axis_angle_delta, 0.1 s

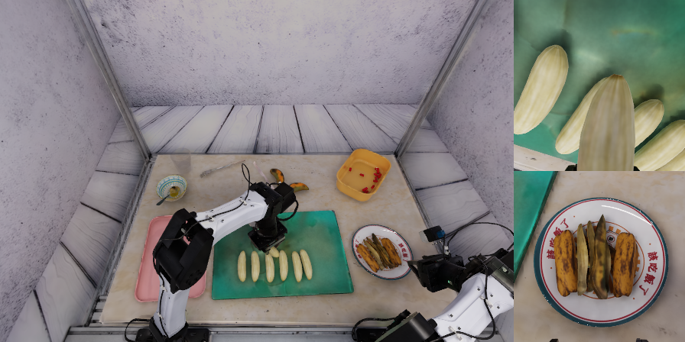R 168 -375 169, 64 17 -75, 27 -96 1, 40. L 243 30 98, -12 -10 -99, 56 -83 2, 24. Camera -133 63 888, 66 1 -75, 0 -100 -1

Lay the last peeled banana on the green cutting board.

right gripper: 4.0
left position: -2.1 7.6 -0.4; rotation: 0.24 -0.56 -0.79 21.9; gripper: 2.3
